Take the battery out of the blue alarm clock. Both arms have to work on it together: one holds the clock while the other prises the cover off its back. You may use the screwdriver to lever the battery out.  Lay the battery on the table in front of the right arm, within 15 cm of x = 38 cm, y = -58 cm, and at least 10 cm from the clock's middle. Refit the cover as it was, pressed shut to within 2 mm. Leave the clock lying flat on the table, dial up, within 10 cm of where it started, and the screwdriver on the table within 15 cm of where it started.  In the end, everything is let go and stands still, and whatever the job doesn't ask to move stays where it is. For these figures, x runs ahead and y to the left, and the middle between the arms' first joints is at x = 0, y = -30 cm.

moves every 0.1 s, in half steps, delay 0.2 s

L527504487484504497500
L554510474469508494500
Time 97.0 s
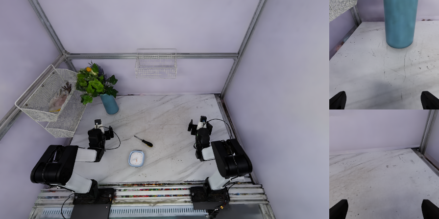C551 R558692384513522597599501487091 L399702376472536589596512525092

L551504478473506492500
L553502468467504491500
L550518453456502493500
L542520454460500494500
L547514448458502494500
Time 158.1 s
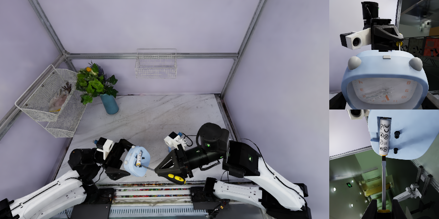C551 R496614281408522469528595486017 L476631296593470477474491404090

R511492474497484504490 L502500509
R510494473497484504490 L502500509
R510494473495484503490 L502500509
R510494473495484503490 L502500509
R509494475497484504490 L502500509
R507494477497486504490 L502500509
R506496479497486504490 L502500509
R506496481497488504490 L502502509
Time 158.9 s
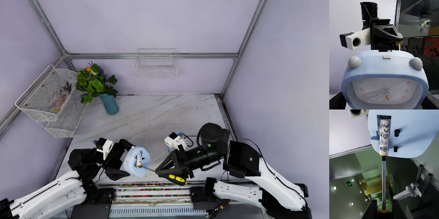C551 R496614281408522467527595486017 L476630295592470476473492404090

R506496483498490502490 L502502509
R503494486498492502490 L502502509
R502494488500494502490 L502502509
R504494493 L502502509
R503494495 L502500509
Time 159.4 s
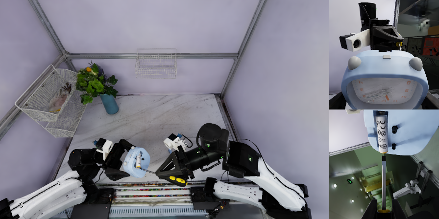C551 R497614279409521464528595485017 L476630295592470476473492404090

R500494498 L502500509
R500496498 L501500506
R500496500 L501500504
R502494498
R500496500
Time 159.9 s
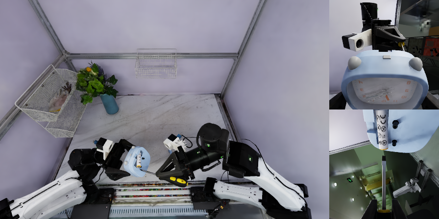C551 R497614279409521463528595485017 L476631296593470478474491404090

R500496500
R500496500
R500496500
hold
hold
hold
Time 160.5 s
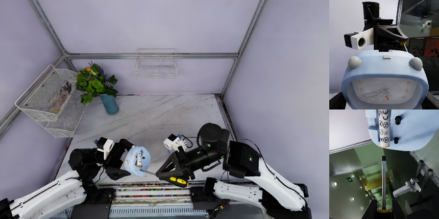C551 R497614279410521463528595486017 L476631296593470478474490404090

hold
R517492506500502498490
R533484507503502496490
R536504532516506493490
R530532551529510488490
R516548540522504484490
R506560542524500482490
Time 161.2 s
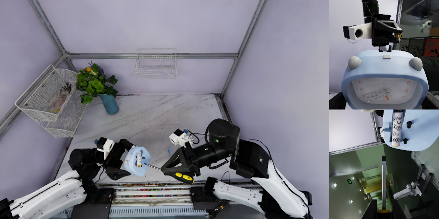C551 R502610284406522472525597492017 L476631296593470478474490404090

R504562550528500483490
R504552548527502487490
R498556549529498488490
R494562550529494486490
R488570559530496484490
